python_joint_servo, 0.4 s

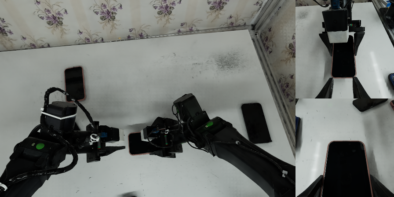R joints 23 104 59 -20 -43 -54, 296 -44 73, 1 75 -66, 100 -3 -1, 75. L joints -20 95 65 -32 50 58, 294 53 150, 1 -82 -57, -100 2 -4, 32. Camera 174 -15 761, 37 -5 -93, -13 -99 0
right.servo_j([0.409, 1.807, 1.023, -0.353, -0.749, -0.937])
right.gripper.move(0.075)
left.servo_j([-0.354, 1.659, 1.129, -0.553, 0.876, 1.013])
left.gripper.move(0.032)

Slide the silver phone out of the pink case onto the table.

right.servo_j([0.420, 1.767, 1.016, -0.321, -0.792, -0.925])
right.gripper.move(0.055)
left.servo_j([-0.356, 1.692, 1.107, -0.505, 0.858, 0.985])
